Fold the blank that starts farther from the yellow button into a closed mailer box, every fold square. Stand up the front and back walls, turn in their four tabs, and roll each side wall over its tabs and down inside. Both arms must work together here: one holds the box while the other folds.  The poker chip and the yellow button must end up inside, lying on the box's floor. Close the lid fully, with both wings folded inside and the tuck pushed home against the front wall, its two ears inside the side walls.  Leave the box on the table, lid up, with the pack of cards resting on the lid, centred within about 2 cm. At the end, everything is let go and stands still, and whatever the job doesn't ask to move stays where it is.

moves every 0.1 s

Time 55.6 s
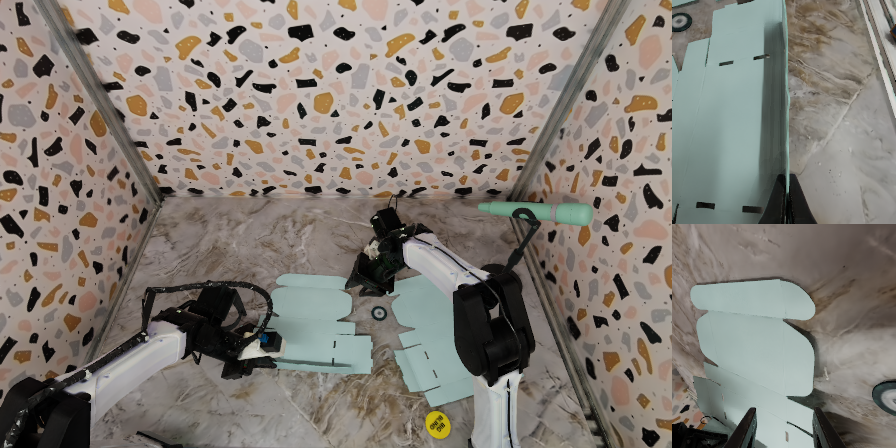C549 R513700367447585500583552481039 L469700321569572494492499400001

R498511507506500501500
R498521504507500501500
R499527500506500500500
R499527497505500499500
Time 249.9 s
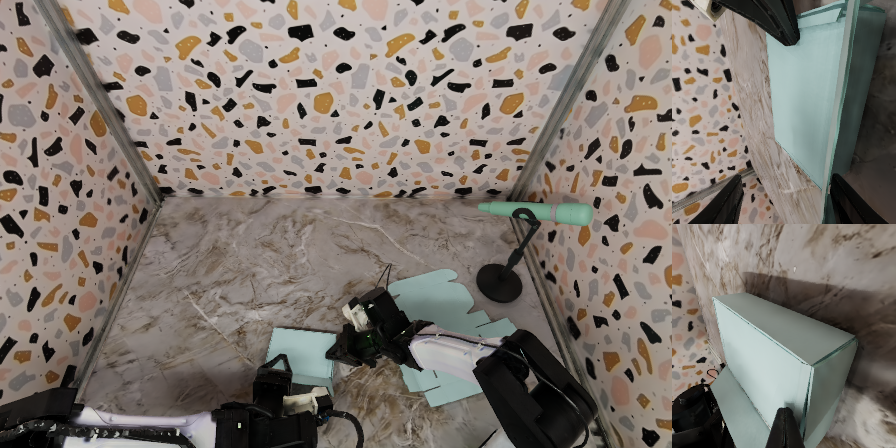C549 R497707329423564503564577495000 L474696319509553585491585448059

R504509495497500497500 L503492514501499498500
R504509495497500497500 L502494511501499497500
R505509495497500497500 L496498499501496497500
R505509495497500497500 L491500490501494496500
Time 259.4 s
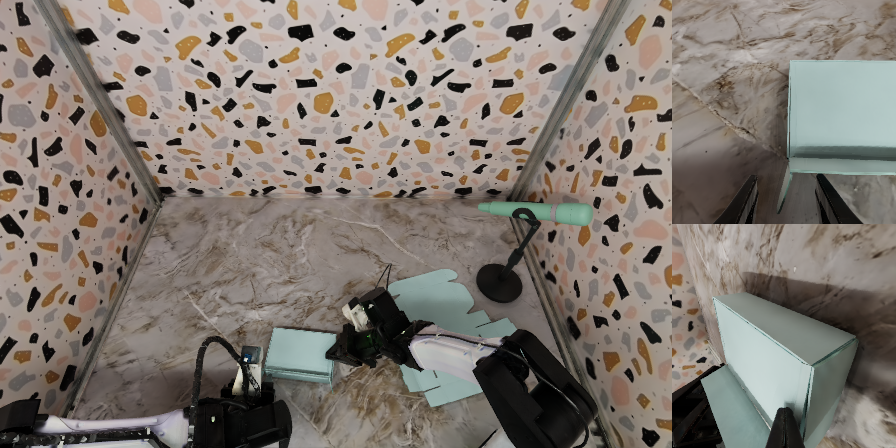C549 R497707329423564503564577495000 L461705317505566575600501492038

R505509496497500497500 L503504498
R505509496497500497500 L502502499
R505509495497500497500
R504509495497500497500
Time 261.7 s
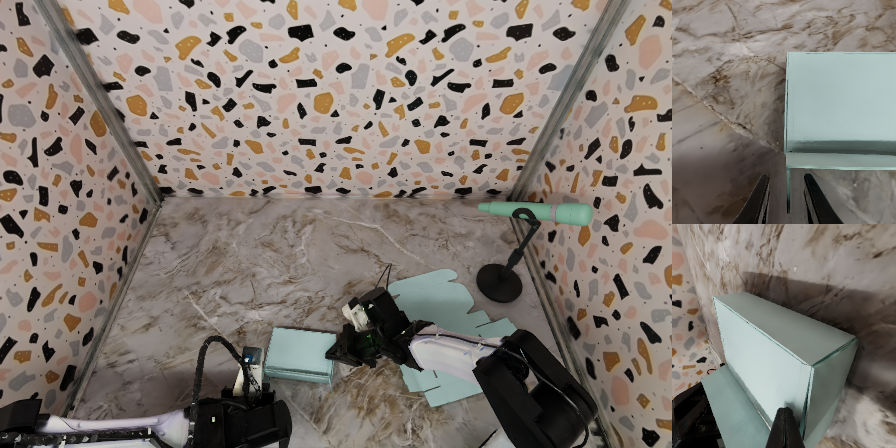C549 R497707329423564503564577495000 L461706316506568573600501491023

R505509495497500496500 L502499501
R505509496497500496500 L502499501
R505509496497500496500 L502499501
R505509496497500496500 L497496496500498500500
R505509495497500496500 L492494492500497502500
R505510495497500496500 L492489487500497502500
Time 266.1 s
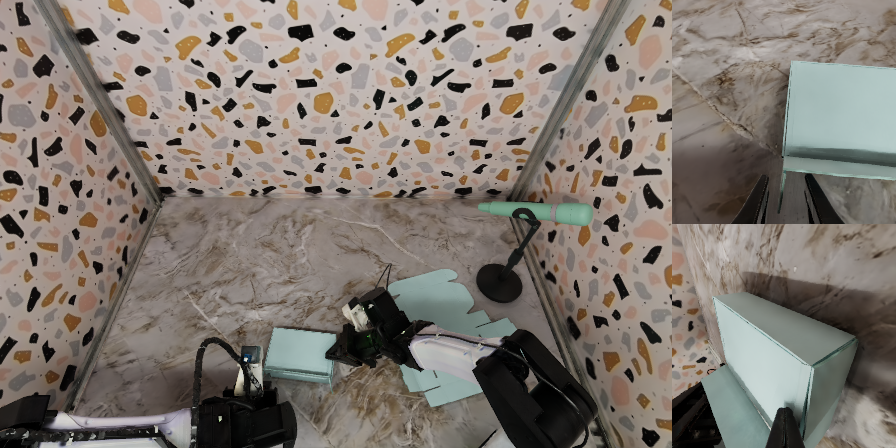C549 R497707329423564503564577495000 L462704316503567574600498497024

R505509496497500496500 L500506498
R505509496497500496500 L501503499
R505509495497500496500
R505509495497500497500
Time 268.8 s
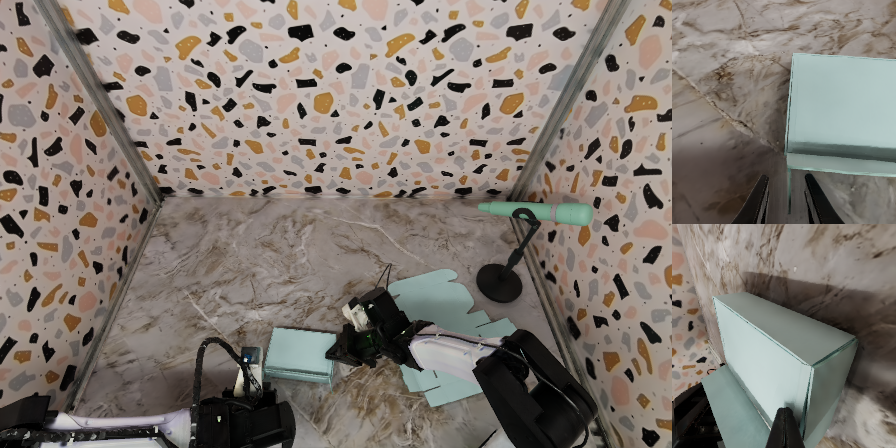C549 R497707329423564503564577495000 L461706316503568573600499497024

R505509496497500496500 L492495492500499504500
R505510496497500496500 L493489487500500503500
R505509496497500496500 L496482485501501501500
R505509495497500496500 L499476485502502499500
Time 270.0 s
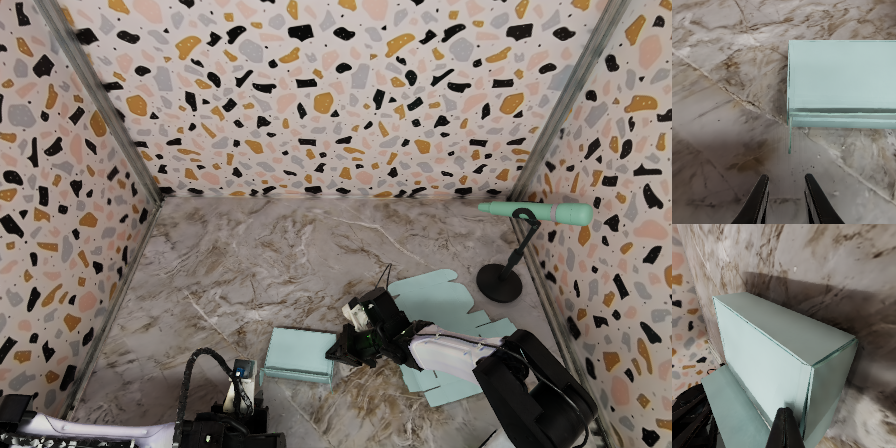C549 R497707329423564503564577495000 L460700307506570571600501491024

R505509496497500497500 L504490502504500498500
R505509496497500497500 L504490503504500498500
R505509495497500496500 L504492503503499498500
R505509495497500496500 L502495502
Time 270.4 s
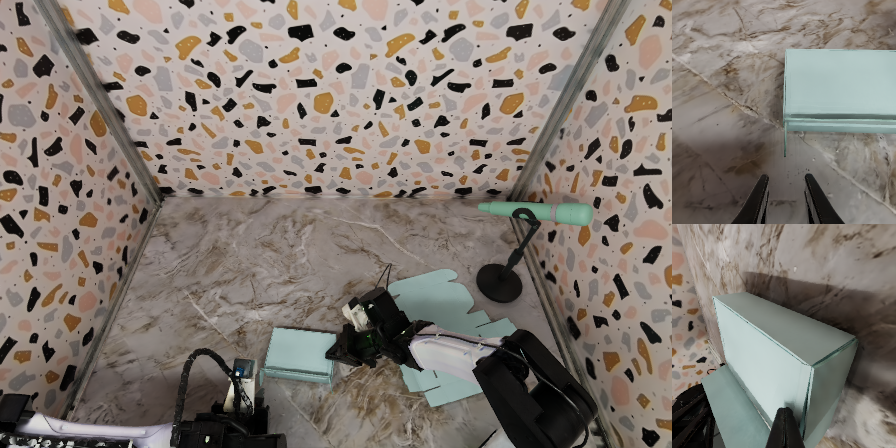C549 R497707329423564503564577495000 L461698308507568573600499491024

R505509496497500496500 L501498501
R505509496497500496500
R505509496497500496500
R505509496497500496500
R505509495497500496500 L504504503500500499500
R505509495497500497500 L509507507500499497500
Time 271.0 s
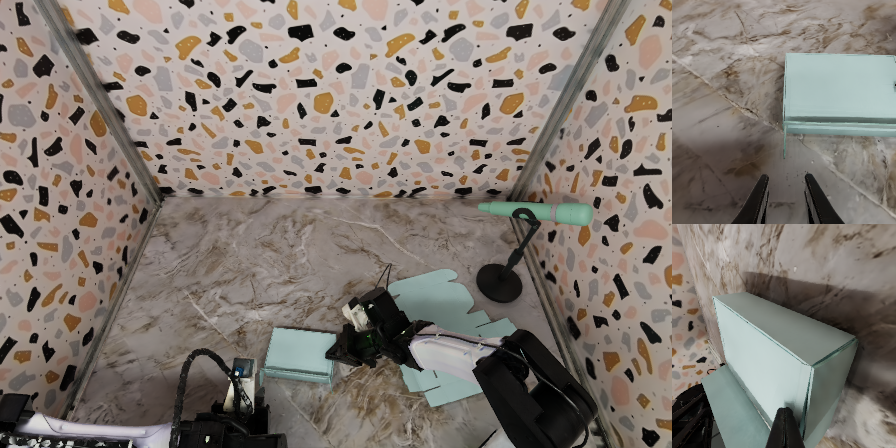C549 R497707329423564503564577495000 L461698308507567574600498492024

R505509496497500496500 L509512512500497496500
R505510495497500496500 L507515516500495497500
R505509495497500496500 L503515513499496498500
R505509496497500496500 L502515511499497499500
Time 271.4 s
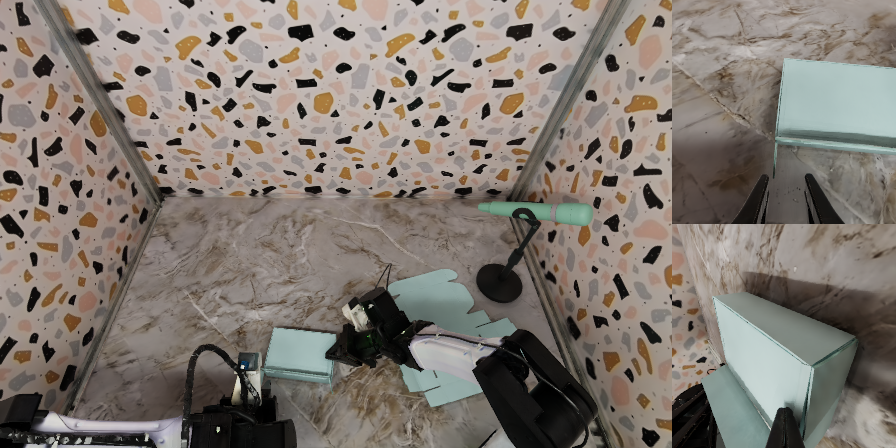C549 R497707329423564503564577495000 L464700312505567574600495497024

R505509496497500496500 L502514509499498499500
R505509495497500496500 L501515509499498499500
R505510495497500496500 L500515508498498500500
R505509496497500496500 L500512505
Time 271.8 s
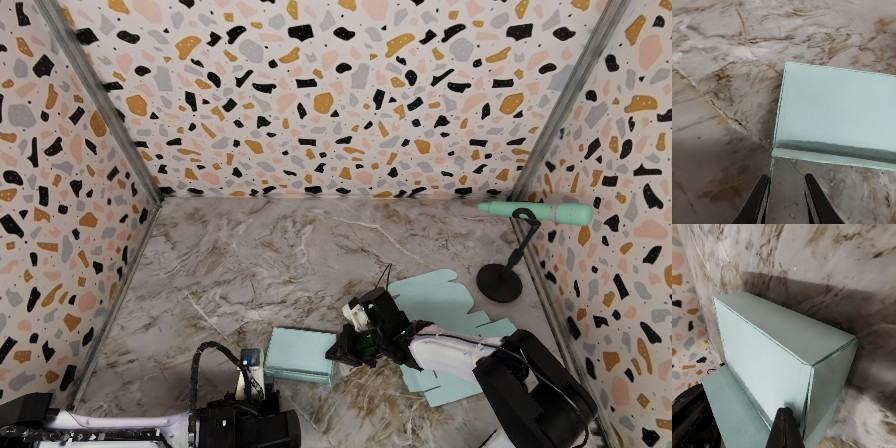C549 R497707329423564503564577495000 L464702315503566575600494501024

R505509496497500496500 L498512503498499501500
R505509495497500496500 L495512502498499502500
R505509495497500496500 L492513503497498503500
R505509495497500496500 L491513502497498503500
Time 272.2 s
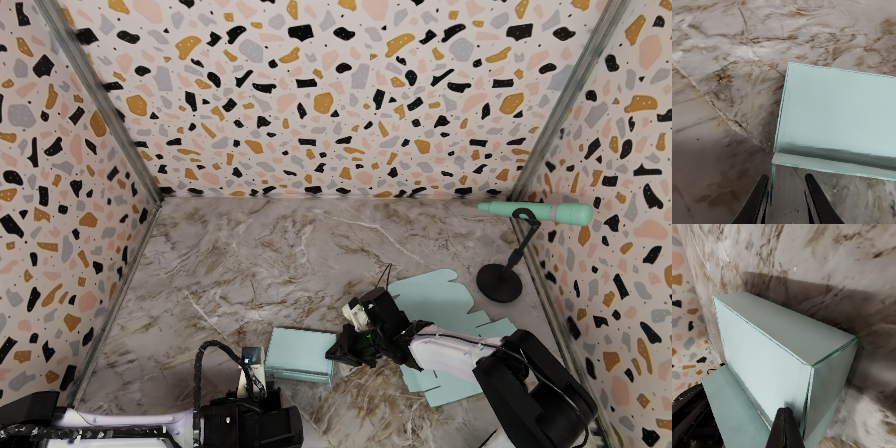C549 R497707329423564503564577495000 L464703316502566575600494502024

R505509496497500496500 L493511501497499503500
R505509496497500496500 L495510499498500502500
R505509496497500496500 L496509499
R505509495497500496500 L496509499
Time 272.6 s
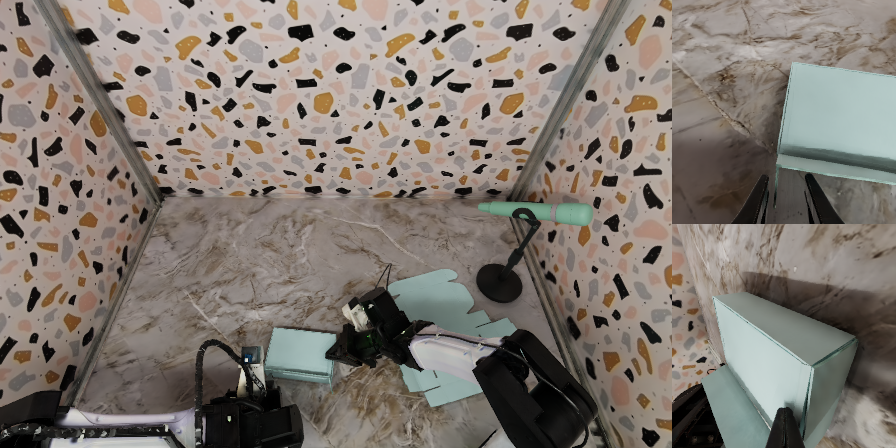C549 R497707329423564503564577495000 L463703316500566575600495503024

R505509496497500496500 L496509499
R505509496497500496500 L496508499
R505509495497500496500 L498505500
R505509495497500496500 L500503500
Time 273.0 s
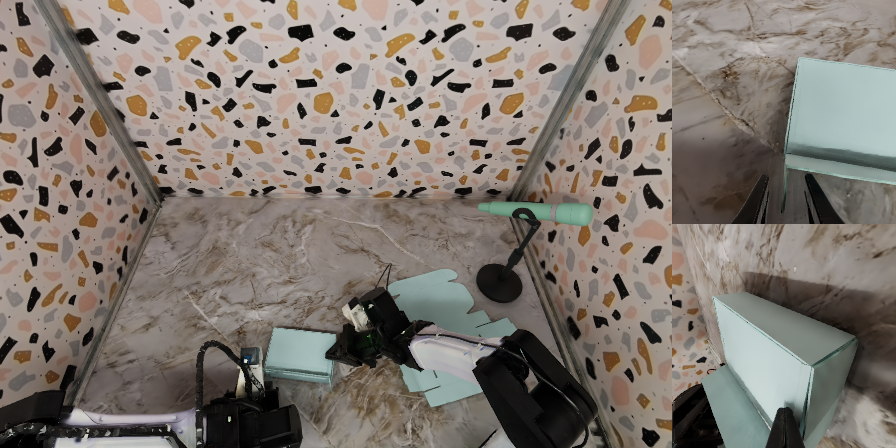C549 R497707329423564503564577495000 L462705316499567575600497504024

R505509496497500496500 L501502499
R505509496497500496500
R505509496497500496500
R505509495497500496500 L500501499499501500476
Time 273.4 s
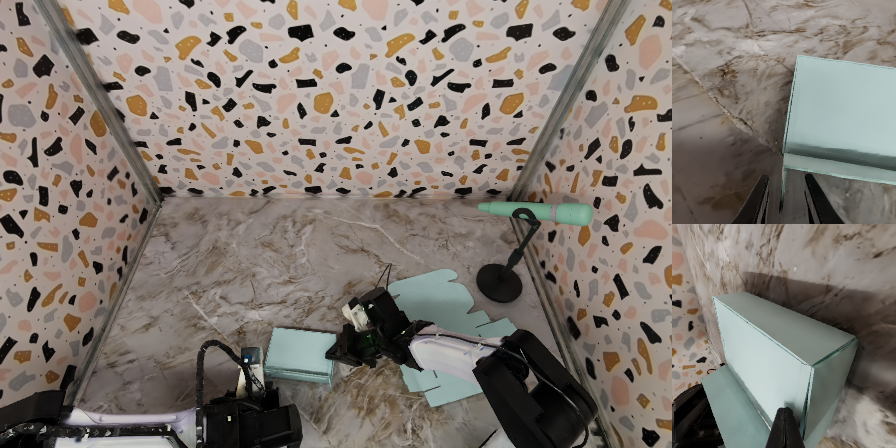C549 R497707329423564503564577495000 L462706316500567574600496504016

R505509496497500496500 L500500499499501500476
R505509495497500497500 L500499500500500500492
R505509496497500496500
R505509496497500496500
R505509496497500496500
R505509496497500496500
R505509496497500496500
R505509495497500496500
R505509496497500496500
R505509496497500496500
R505509496497500496500
R505509496497500496500
R505509496497500496500
R505509496497500496500
R505509496497500496500
R505509496497500496500 L501499500500500500524
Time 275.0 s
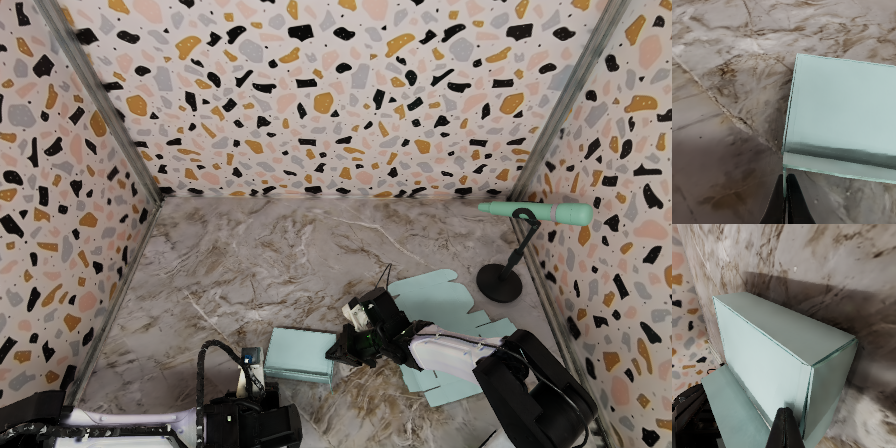C549 R497707329423564503564577495000 L462706316500568574600497503004

R505509496497500496500 L501499500500500500524
R505509496497500496500 L501499500500500499516
R505509496497500496500 L503499501
R505509496497500496500 L503499501
R505509496497500496500 L503499501
R505509496497500496500 L498496497500501501500
R505509496497500496500 L494494492500502503500
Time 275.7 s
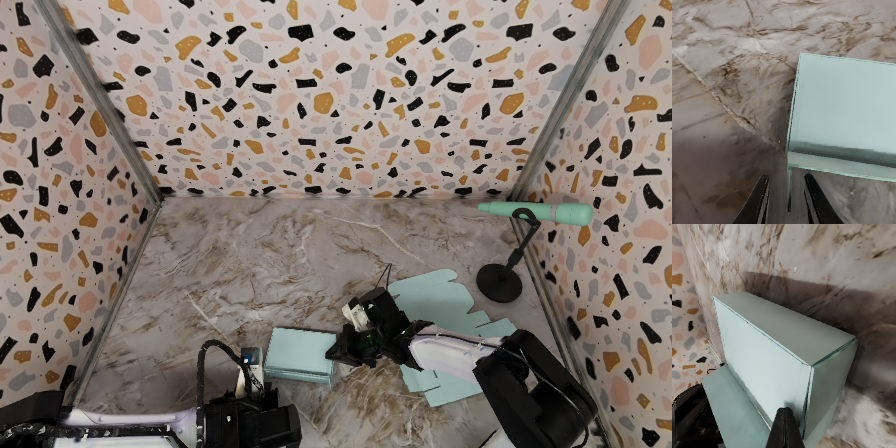C549 R497707329423564503564577495000 L461705316499568573600498503023

R505509496497500496500 L493489487500504504500
R505509496497500496500 L493486483500506504500
R505509496497500496500 L493484482500507504500
R505509496497500496500 L492484482500507504500
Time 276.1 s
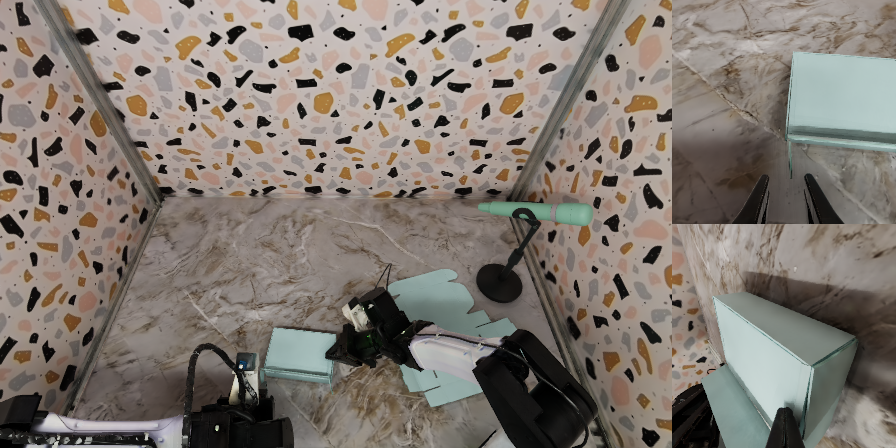C549 R497707329423564503564577495000 L461701311504568573600498497023

R505509496497500496500 L496487486501506503500
R505509496497500496500 L499491490501505502500
R505509496497500496500 L499496495501502502500
R505509496497500496500 L498497498
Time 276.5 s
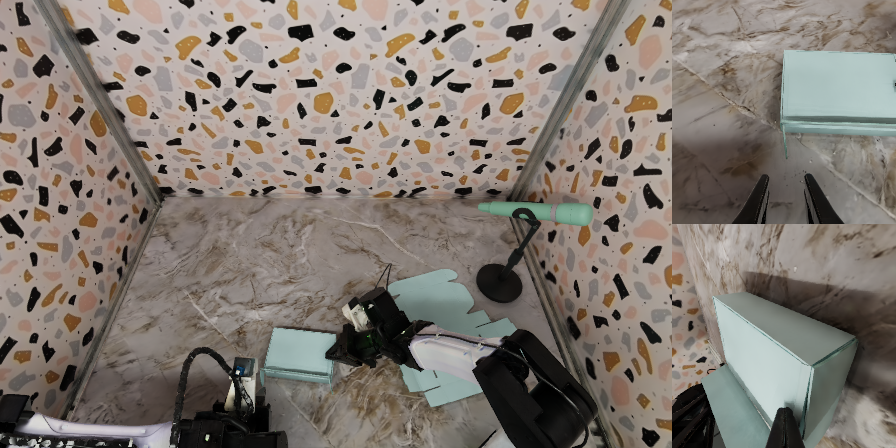C549 R497707329423564503564577495000 L462698308508568573600497492023

R505509496497500496500 L498498499
R505509496497500496500 L499499499
R505509496497500496500
R505509496497500496500
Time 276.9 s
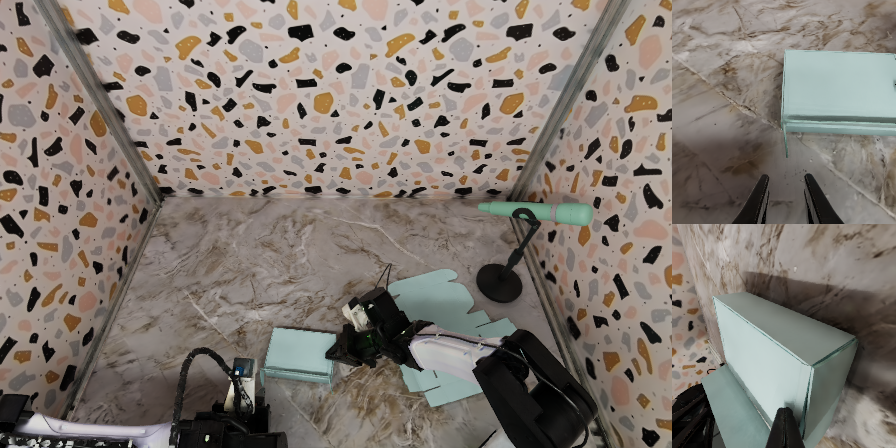C549 R497707329423564503564577495000 L461698308508568572600497492023

R505509496497500496500
R505509496497500496500
R505509496497500496500
R505509496497500496500
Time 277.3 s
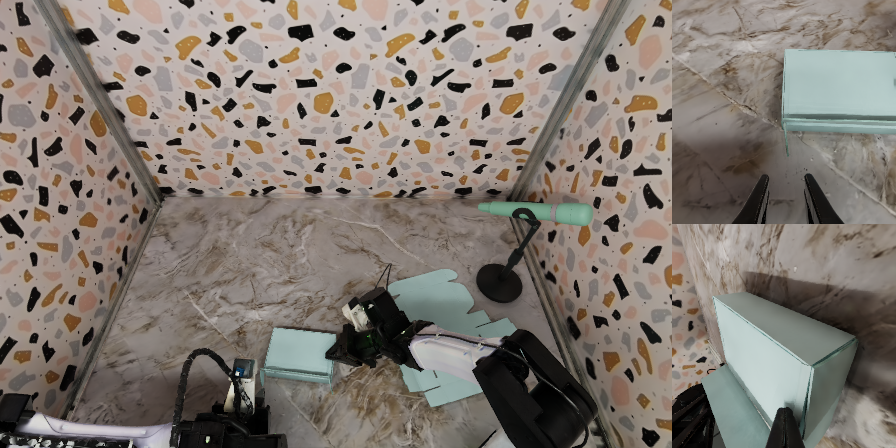C549 R497707329423564503564577495000 L461698307507568573600498492023

R505509496497500496500
R505509496497500496500
R505509496497500496500
R505509496497500496500
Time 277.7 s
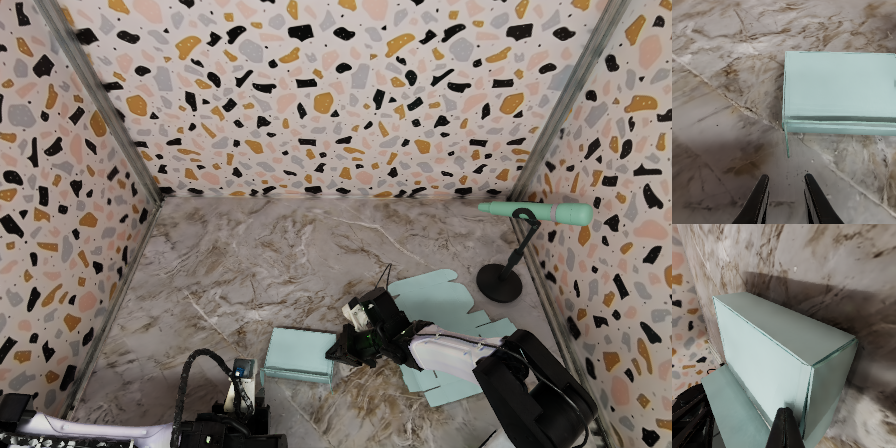C549 R497707329423564503564577495000 L461698308507568573600499492023

R505509496497500496500 L505502504500502499507
R505509496497500496500 L510505507500504498507
R505509496497500496500 L510510512500504498500
R505509496497500496500 L507515516500503499500
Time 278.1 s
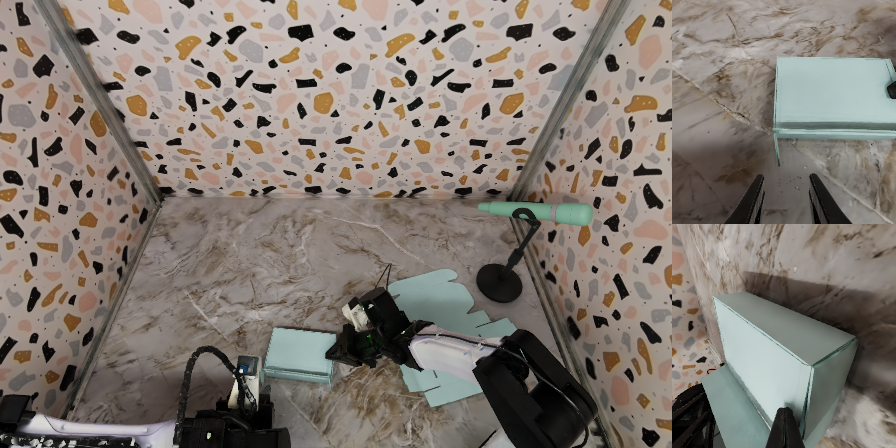C549 R497707329423564503564577495000 L463698310509567574599498490030

R505509496497500496500 L503515512
R505509496497500496500 L504515510499503500500
R505509496497500496500 L505515509498504499500
R505509496497500496500 L503516509498503499500
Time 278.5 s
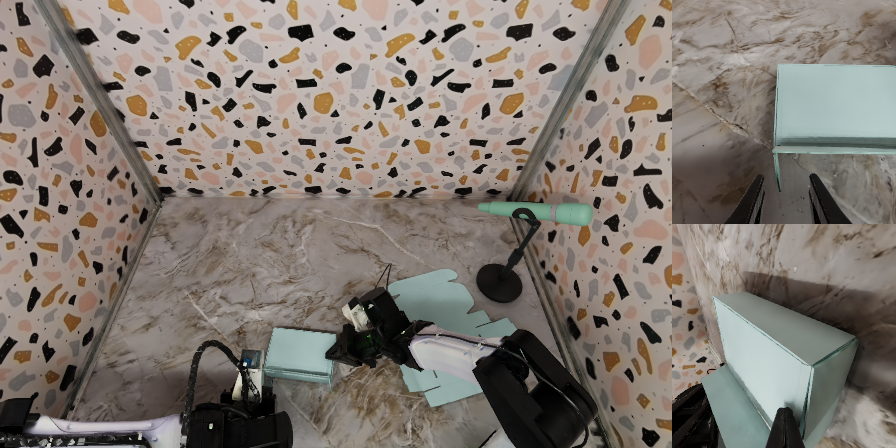C549 R497707329423564503564577495000 L463700314509565575599498490030

R505509496497500496500 L503515506497503499500
R505509496497500496500 L503513503497502499500
R505509496497500496500 L499512502497501500500
R505509496497500496500 L495513501497500501500
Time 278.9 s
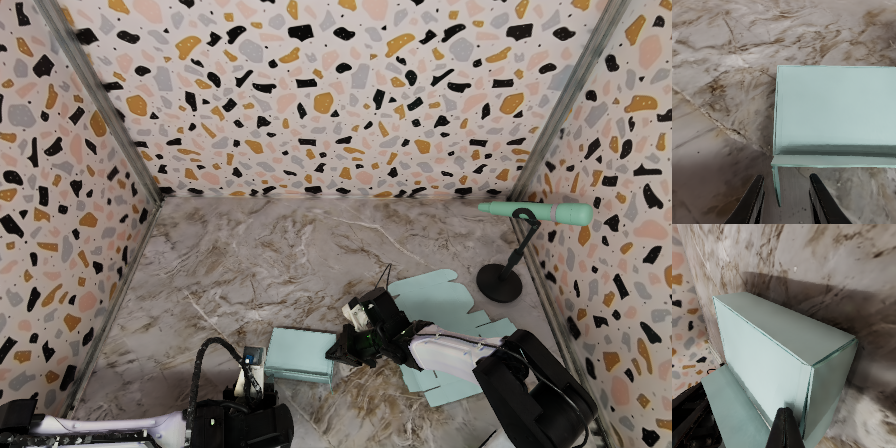C549 R497707329423564503564577495000 L463702316508565575600499490030

R505509496497500496500 L493514501496500501500
R505509496497500496500 L494513500496500501500
R505509496497500496500 L497511499497501500500
R505509496497500496500 L499510498497501500500
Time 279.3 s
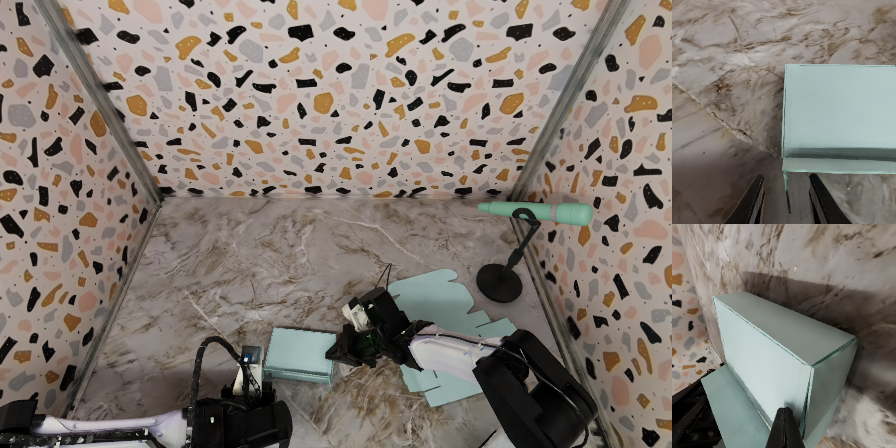C549 R497707329423564503564577495000 L462703317506566575600500492030

R505509496497500496500 L499510498497501500500
R505509496497500496500 L499509498497501500500
R505509496497500496500 L500508498497501499500
R505509496497500496500 L500507498497501499500
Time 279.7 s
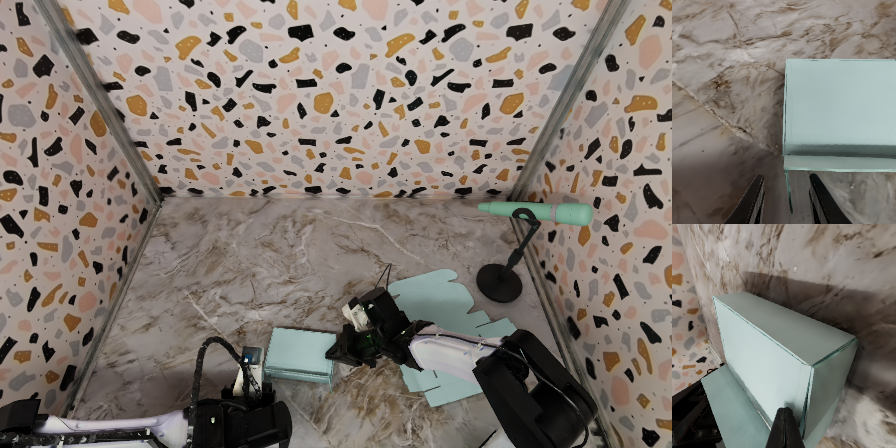C549 R497707329423564503564577495000 L462705316506567574600500491030

R505509496497500496500 L500504499
R505509496497500496500 L501502499
R505509496497500496500
R505509496497500496500
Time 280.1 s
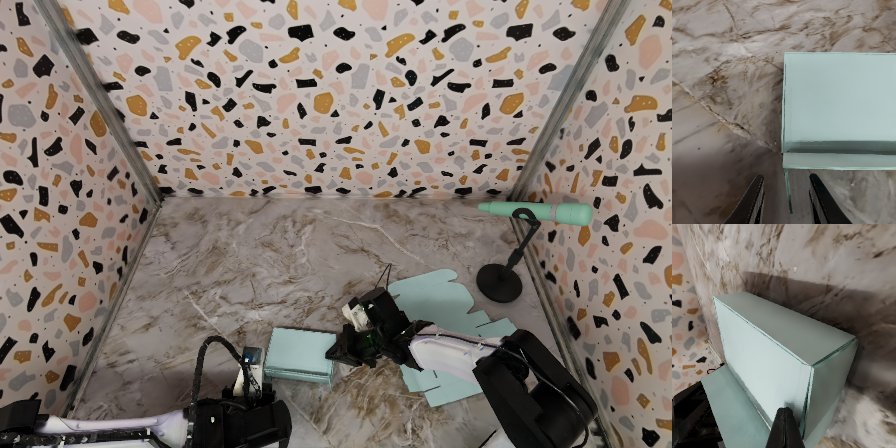C549 R497707329423564502564577495000 L462706316507568573600500491030

R505509496497500496500
R505509496497500496500
R505509496497500496500 L499499500501500500470
R505509496497500496500 L499499500501500500470
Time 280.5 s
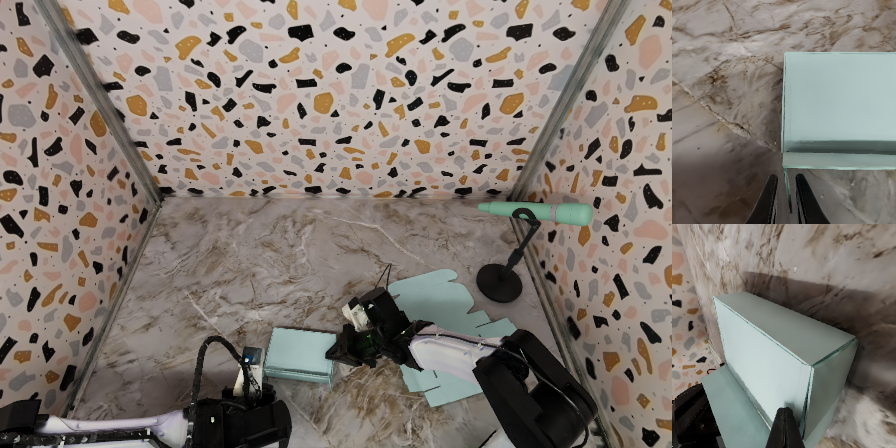C549 R497707329423564502564577495000 L462706316507568573600500491012

R505509496497500496500 L500499500501500500488
R505509496497501496500
R505510496497501496500
R505509496497500496500
R505509496497500496500
R505509496497500496500
R505509496497501496500
R505509496497500496500
R505509496497500496500 L499499501
R505509496497500496500 L499499501
R505509496497500496500 L499499501
R505510496497501496500
R505509496497501496500
R505510496497500496500
R505510496497500496500
R505509496497501496500
R505509496497500496500
R505510496497500496500
R505509496497501496500
R505509496497501496500
R505509496497501496500 L499499501500500500530
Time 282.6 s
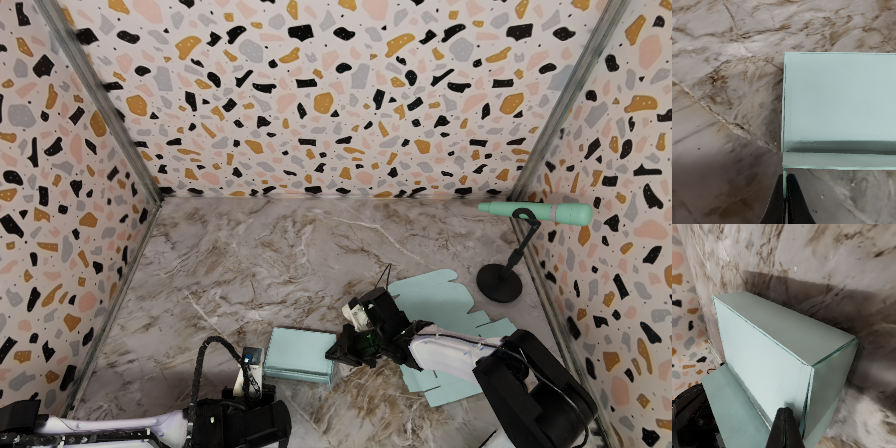C549 R497707329423564502564577495000 L462706316507567573600500491005

R505509496497501496500 L499500501500500500530
R505510496497501496500 L500500500499500500520
R505509496497501496500 L501503498
R505509496497501496500 L501504498
R505510496497501496500 L501503498
R505509496497501496500 L501503498
R505510496497501496500 L501503498
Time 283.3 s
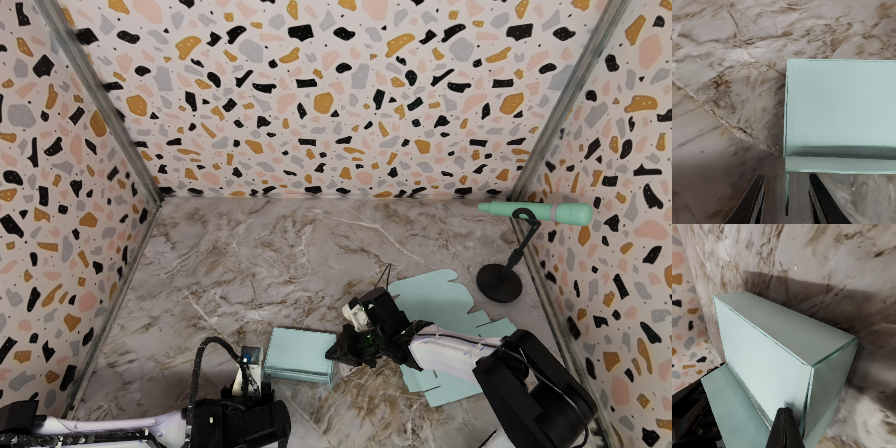C549 R497707329423564502564577495000 L461705317507566575600499491029

R505509496497501496500 L502503498
R505509496497501496500 L501503498
R505510496497500496500 L501502499
R505509496497501496500
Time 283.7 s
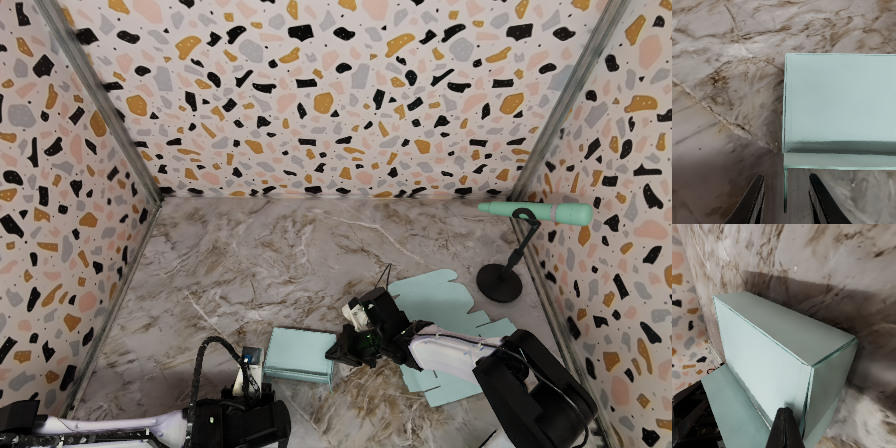C549 R497707329423564502564577495000 L462706316507568573600499491029

R505509496497501496500
R505509496497501496500
R505510496497501496500
R505509496497501496500
R505509496497501496500 L494496495500498502512
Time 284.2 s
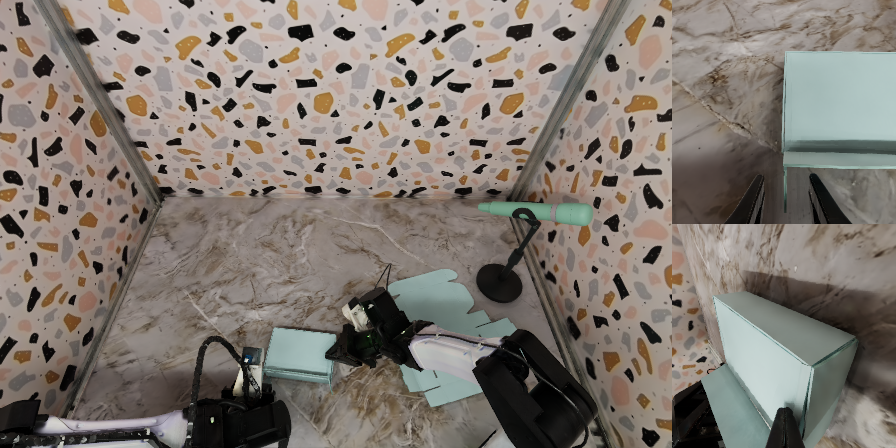C549 R497707329423564502564577495000 L461706316507568573600500491032

R505509496497501496500 L487493490500496503512
R505510496497501496500 L489486485500496503507
R505509496497501496500 L493478482502497501500
R505509496497501496500 L503474483503499498500
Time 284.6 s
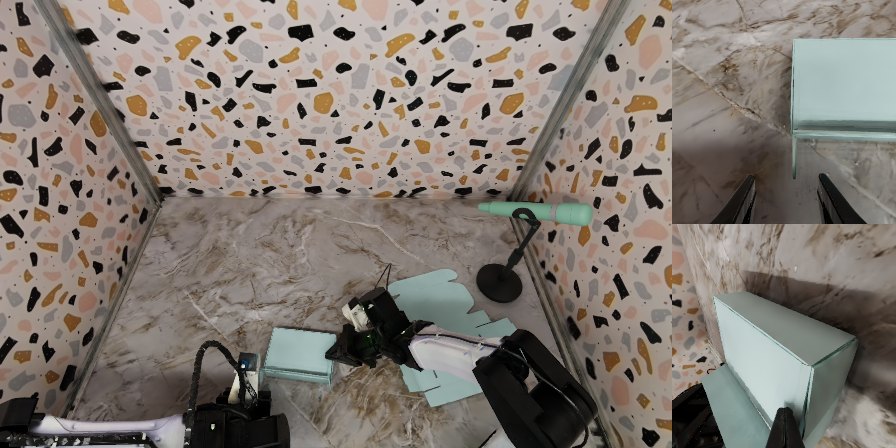C549 R497707329423564502564577495000 L460704311504570571600502492041

R505509496497500496500 L510475485504500497500
R505510496497501496500 L521480489504501497500
R505510496497501496500 L531485493504502498500
R505509496497501496500 L534490496504503498500
